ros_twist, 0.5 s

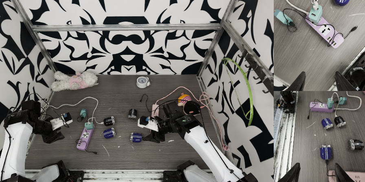R 169 -112 196, 8 73 -68, 100 -8 3, 62. L 179 319 163, 21 -22 -95, -83 -56 -6, 49. Camera -132 -67 891, 63 0 -78, 0 -100 0

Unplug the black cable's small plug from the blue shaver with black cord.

right_twist: {linear: {x: -0.002, y: -0.005, z: 0.003}, angular: {x: -0.01, y: 0.00, z: -0.01}}
right_gripper: {position: 0.060}
left_twist: {linear: {x: 0.000, y: 0.004, z: 0.002}, angular: {x: 0.00, y: 0.01, z: 0.00}}
left_gripper: {position: 0.050}
